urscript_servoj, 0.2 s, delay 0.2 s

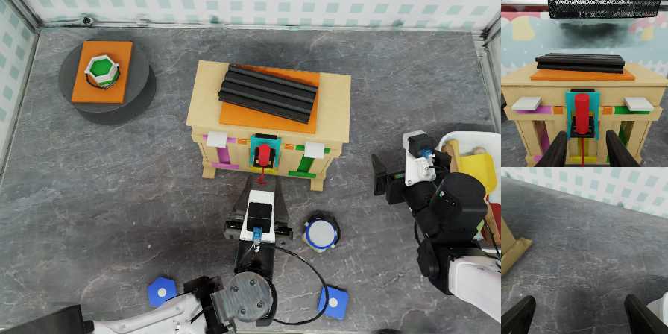R joints 1 88 22 42 -7 -13, 383 -279 79, 90 13 -42, 21 -96 16, 88. L joints -70 103 41 64 -64 2, 283 -12 188, 100 -9 0, -9 -100 0, 36. Camera 122 1 729, 33 2 -94, 3 -100 -1
servoj([0.0216, 1.5436, 0.3794, 0.7301, -0.1266, -0.2256]) # right
rq_move(0) # right
servoj([-1.2137, 1.8010, 0.7171, 1.1213, -1.1158, 0.0301]) # left
rq_move(150) # left

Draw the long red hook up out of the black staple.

servoj([-1.1277, 1.8309, 0.7670, 1.0888, -1.0171, 0.0237]) # left
rq_move(153) # left
